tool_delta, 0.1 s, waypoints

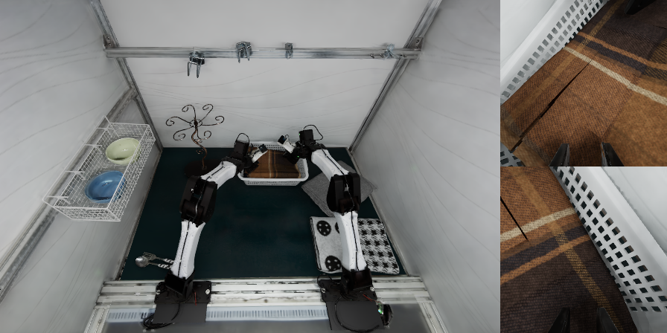R 200 798 755, -43 71 56, 58 -26 77, 22. L 33 786 697, 48 62 63, 56 33 -76, 23. Camera 893, 1 77 64, 100 -1 0

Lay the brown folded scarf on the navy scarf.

R496497505502498501501 L483510511497494499500
